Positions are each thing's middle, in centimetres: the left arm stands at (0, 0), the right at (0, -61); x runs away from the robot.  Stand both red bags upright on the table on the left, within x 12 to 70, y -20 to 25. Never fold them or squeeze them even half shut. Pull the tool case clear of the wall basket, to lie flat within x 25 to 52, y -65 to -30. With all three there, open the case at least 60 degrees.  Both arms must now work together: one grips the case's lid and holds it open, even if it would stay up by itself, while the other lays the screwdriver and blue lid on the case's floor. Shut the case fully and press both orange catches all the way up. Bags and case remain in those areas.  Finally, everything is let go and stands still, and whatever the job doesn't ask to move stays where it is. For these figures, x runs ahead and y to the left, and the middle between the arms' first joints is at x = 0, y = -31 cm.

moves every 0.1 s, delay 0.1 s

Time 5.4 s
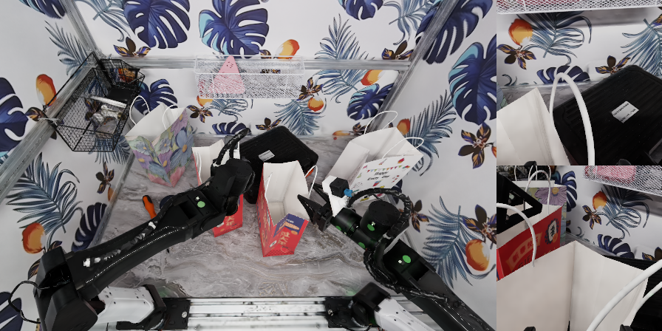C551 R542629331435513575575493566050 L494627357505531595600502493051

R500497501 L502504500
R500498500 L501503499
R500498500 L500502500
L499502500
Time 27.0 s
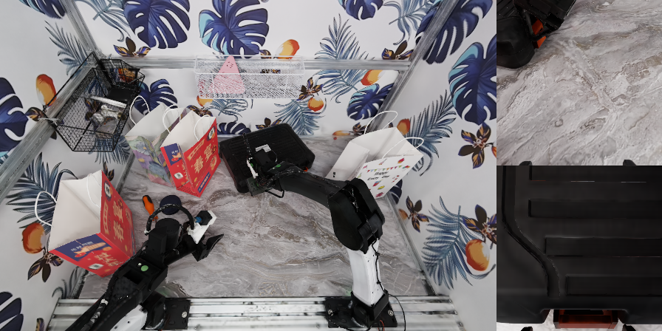C551 R512691375480588543590499543053 L480674322567547558566500424056

R497508509499500500500
R498503507
R497498507
R497493506
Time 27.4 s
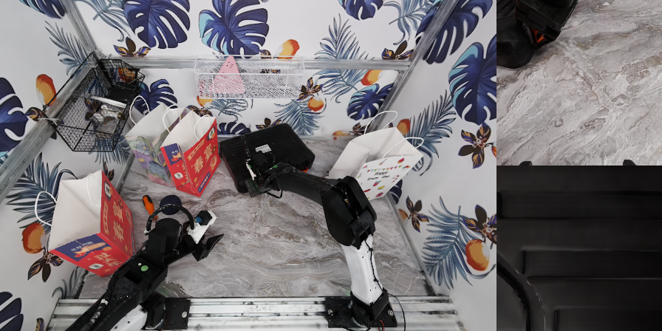C551 R512696376481589541590499543053 L480674322567547558566500424056

R497491506
R497491506
R498491505
R498493504
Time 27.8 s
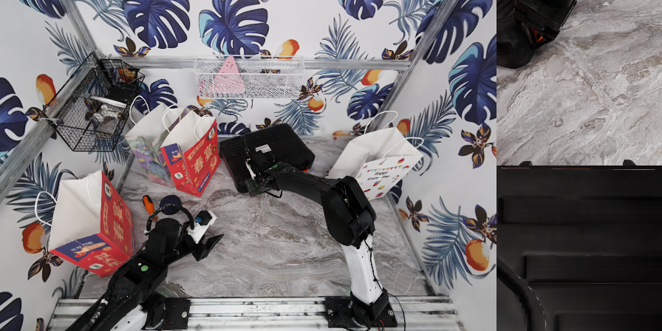C551 R511695377481589542590500543053 L480674322567547558565500424056

R500497502
hold
hold
hold
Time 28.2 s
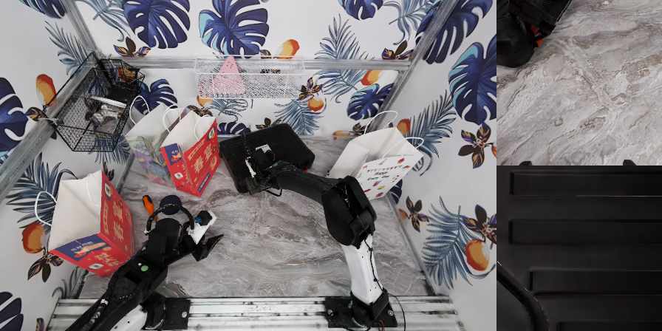C551 R511694378480588543591500542053 L479674322566547558565500424056

R501500499499500499473
R501500499499500499473
R500500499499500499485
R499501498500499500493
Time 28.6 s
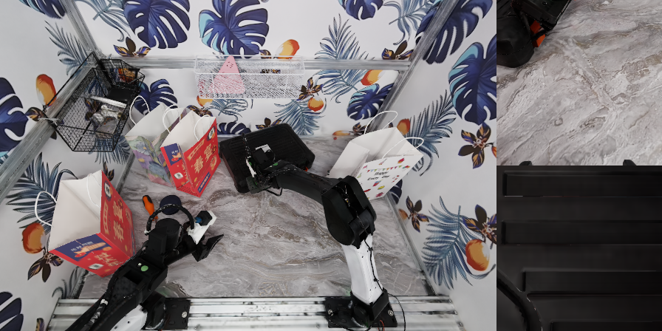C551 R511694378481588543591500542034 L479674322566547558565500424056

R499501498500499500493
R499501499500499500493
R495493507510500505490
R490484516519500510490
R491483515525500513490
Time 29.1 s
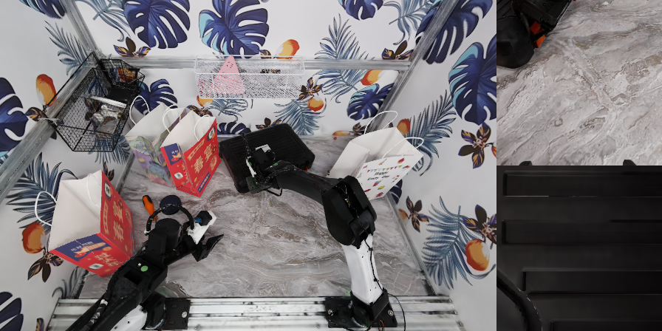C551 R511694378480587544591500542034 L479674322567547558565500424056

R492482514527501514490
R492481513529501514490
R493480512529501514490
R494480512529501514490
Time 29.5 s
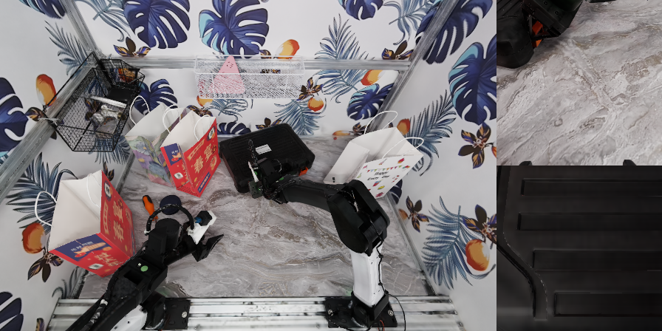C551 R512693378472576559591500542034 L480674322567547558565500424056

R495479511528501514490
R496478510528501514490
R496478508528501514490
R497478507528500514490
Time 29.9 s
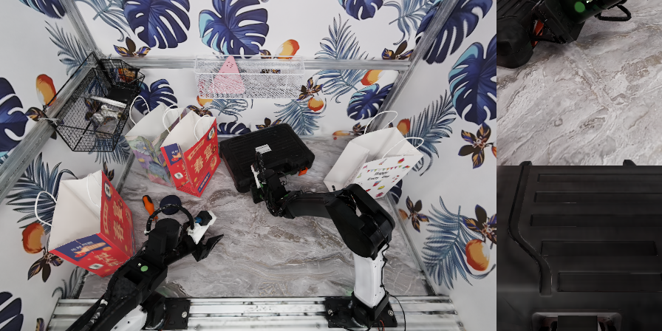C551 R512693378466559573591500542034 L480674322567547558565500424056

R497478505527500514490
R498479504526500513490
R497481502526500513490
R499491500521500510490
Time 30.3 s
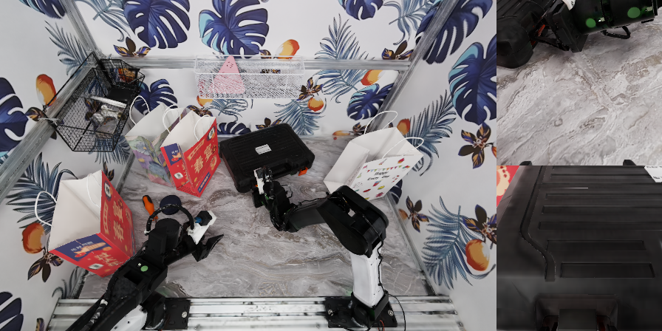C551 R512692377462540583591500542034 L480674322567547558565500424056

R500501498516500507490
R501501498511499505490
R501501498506499503490
R501502499503499501490
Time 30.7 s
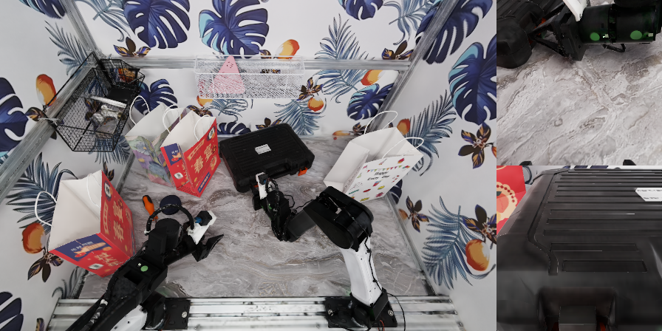C551 R511692377460525588591500541034 L480674322567547558565500424056

R501502499
R501502499
R501502499
R501502499
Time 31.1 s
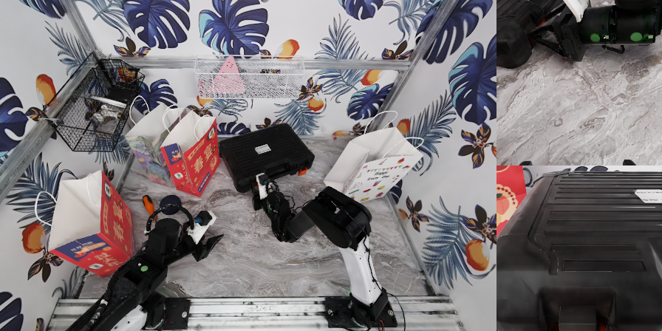C551 R511692377460524588591500541034 L480674322567547558565500424056

R501502499
R501502499501499500517
R501502499501499501517
R501502499501499501513
R502498500
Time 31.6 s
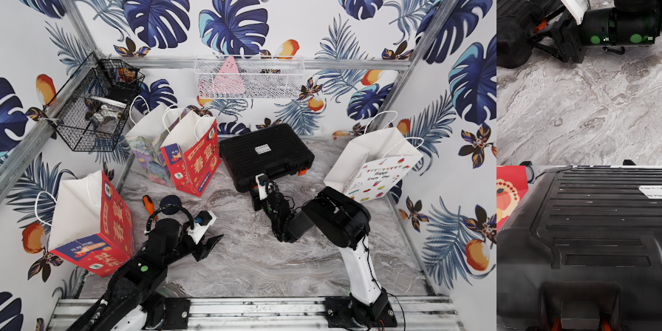C551 R511693377459525588590499543049 L480674322567547558565500424056

R502495500
R502496499
R503502486499496493500
R504507473498491485500
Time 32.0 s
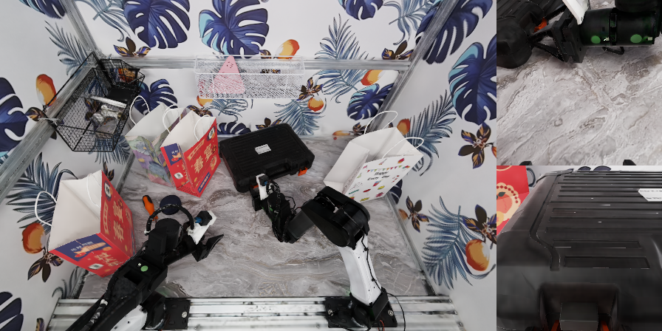C551 R512693376458524588590499543049 L480674322567547558565500424056

R511504474498484473500
R516494484501479465500
R518486497504475460500
R523491504504473455500
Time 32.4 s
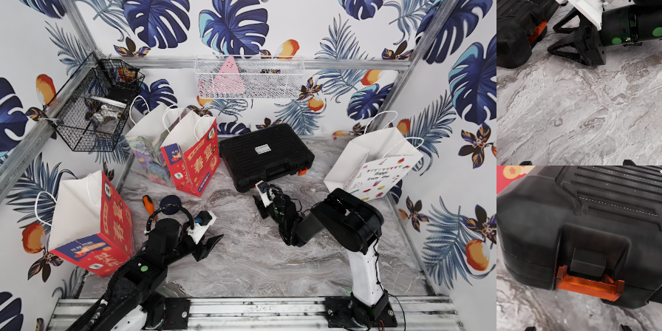C551 R516694370454535582581479555049 L480674322567547558565500424056

R522500501501472452505
R518502500500470451505
R517500498500469451505
R519499498500469451500
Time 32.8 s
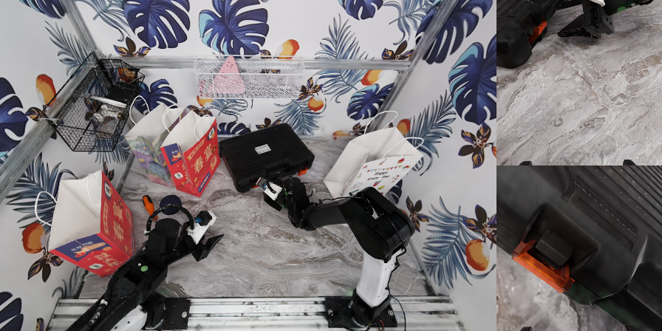C551 R525692375455551573550446568054 L480674322567547558565500424056

R521497499501470451500
R522493500501470451500
R519487503502473457500
R515481506504476463500
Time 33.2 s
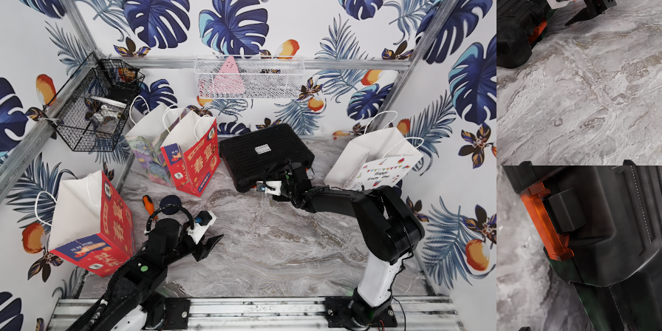C551 R530690378463567564502431573056 L480674322567547558565500424056

R518487510503483472500
R522495514502489480500
R522507516499495487500
R518517516497498492500
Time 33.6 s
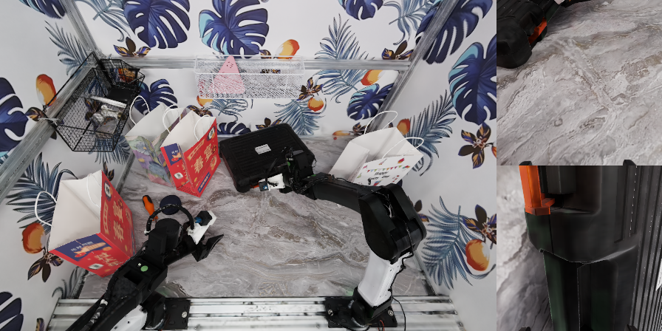C551 R534684384469570564473429565056 L480674322567547558565500424056

R507523513496499495500
R499521510496499497500
R494517511497499498500
R492513513
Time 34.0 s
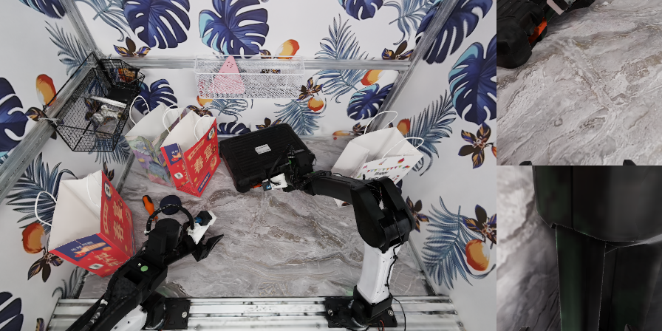C551 R538692389473574561469433567056 L480674322567547558565500424056

R493507509
R496502505
R497498502
R498496502
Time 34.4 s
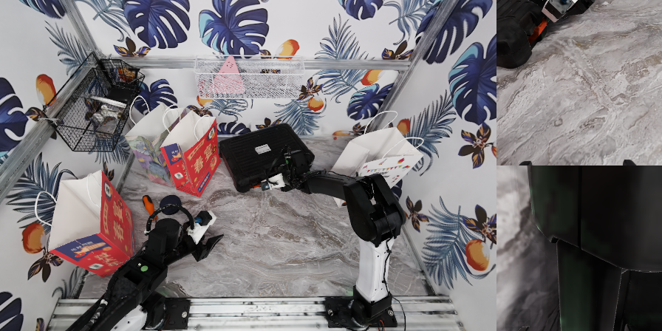C551 R537696391473575561468433568056 L480674322567547558565500424056

R498496501
R498497501
R498498500
hold
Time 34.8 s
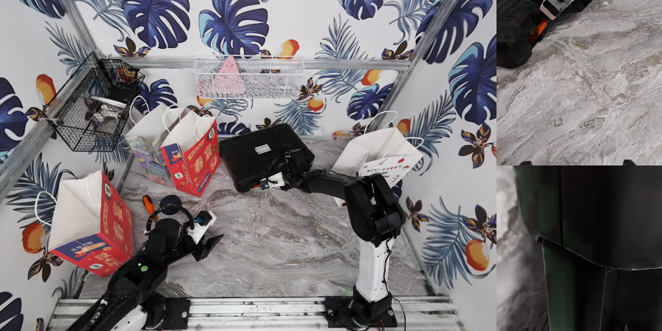C551 R536694392473574562469432567056 L480674322567547558565500424056

R501503497
R501503498
R501502498
hold
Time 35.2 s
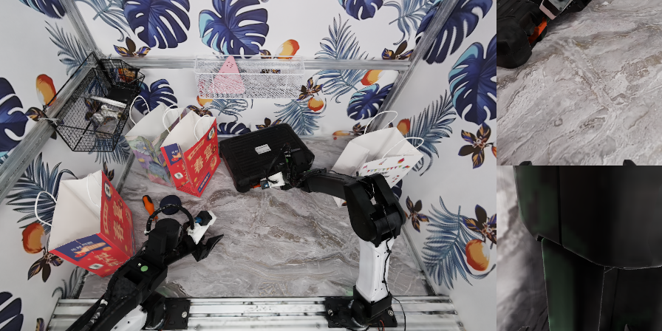C551 R536695392473574561468433567056 L480674322567547558565500424056

hold
hold
hold
R500500501500500500460
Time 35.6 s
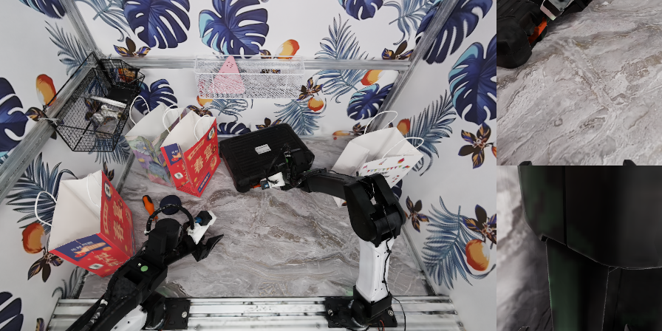C551 R536695392473575561468434568056 L480674322567547558565500424056

R500500500500500500460
R500500500500500500462
R500499501501500500473
R500499501500500500473
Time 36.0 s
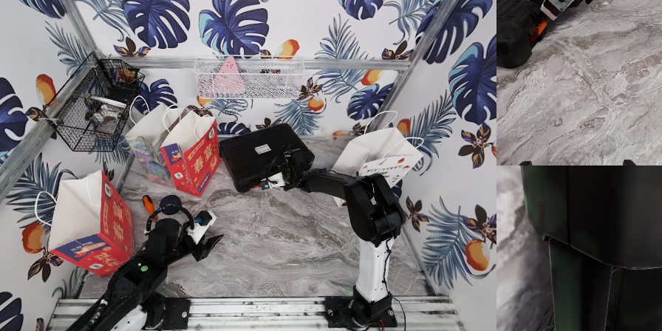C551 R536695392473575560468434568028 L480674322567547558565500424056

R500499501501500500473
R501498503500502500490
R502496506500504500490
R506501495498509499490
R509506485497513498490
R512511468495518497490
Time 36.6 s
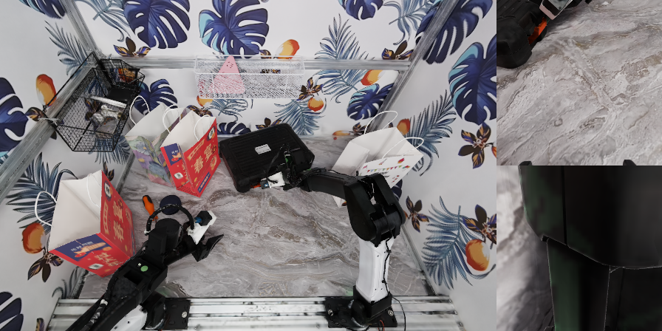C551 R536695392474576560470435570028 L480674322567547558565500424056

R515516451492524496490
R514519436490525496490
R515522428489525495490
R512521426489522496490
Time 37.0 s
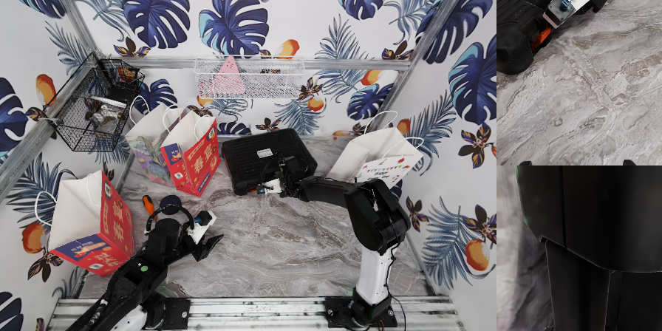C551 R536695382484575564479434572028 L480674322567547558565500424056

R509521425489519496490
R508520426489516496490
R507519426489513496490
R508519426490512496490
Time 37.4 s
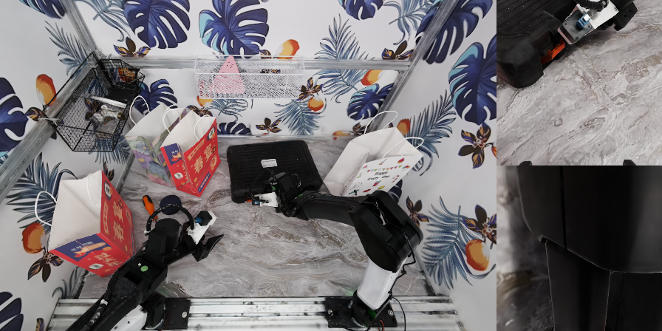C551 R534695366494575565490434575027 L480674322567547558565500424056

R510518426490511495490
R512517427490510495490
R515517427490510495490
R517516429491510495490
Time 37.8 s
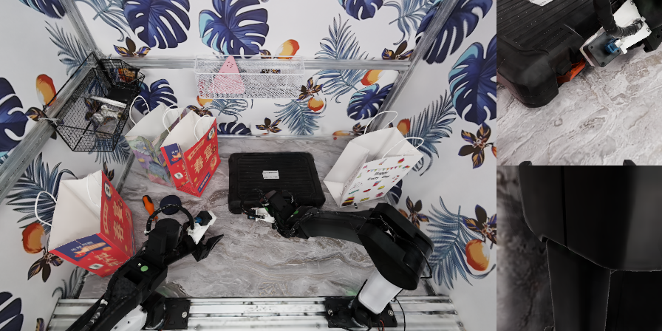C551 R532695351500576566497434575028 L480674322567547558565500424056

R518515430491509494490
R518513434492508495490
R517512438492507495490
R516512447492504495490
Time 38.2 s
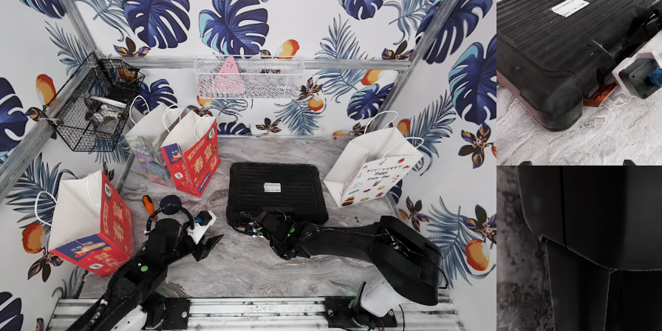C551 R531695335503576565502435576028 L480674322567547558565500424056

R514511455493503495490
R515511467493501495490
R516510475493501495490
R516510480493500495490
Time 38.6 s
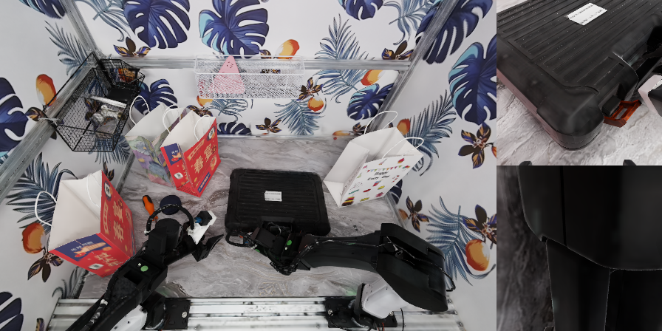C551 R530695327505576565504435576027 L480674322567547558565500424056

R516510481493500495490
R516510481493500495490
R516510481493500495490
R516510481493500495490
R516510481493500495490
R508507491497500498490 L505497510505499497500
R500503500500500500490 L509495519509498495500
R500503499 L511504523509498495500
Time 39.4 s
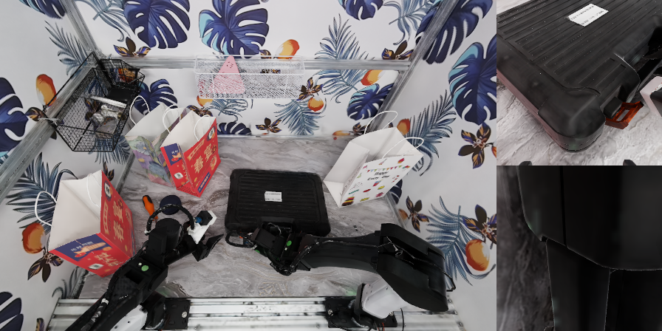C551 R530695327505576565504435576028 L480675322567547558565501424056

R501504498 L511507523509498495500
R501504498 L510511522507497496500
R501504498 L510512520506497497500
R501504498 L512509520505497497500
